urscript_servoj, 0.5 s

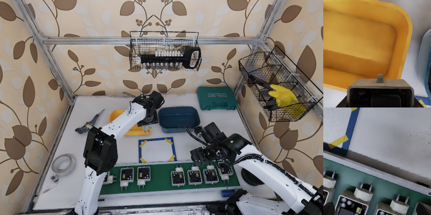R joints 29 64 52 -58 3 11, 212 -196 146, 33 13 -94, 30 -95 -3, 91. L joints -36 129 118 -64 -16 -42, 436 49 126, 39 7 -92, 15 -99 -1, 59. Camera -107 30 867, 65 -7 -76, -9 -100 2
servoj([0.5147, 1.1163, 0.9015, -1.0064, 0.0513, 0.2001]) # right
rq_move(10) # right
servoj([-0.6201, 2.2431, 2.0670, -1.1134, -0.2847, -0.7396]) # left
rq_move(97) # left

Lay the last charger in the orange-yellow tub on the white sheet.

servoj([0.2682, 1.0639, 0.8436, -0.8881, -0.1079, -0.2292]) # right
rq_move(0) # right
servoj([-0.9024, 2.3040, 1.9990, -1.2274, -0.4642, -1.5654]) # left
rq_move(208) # left
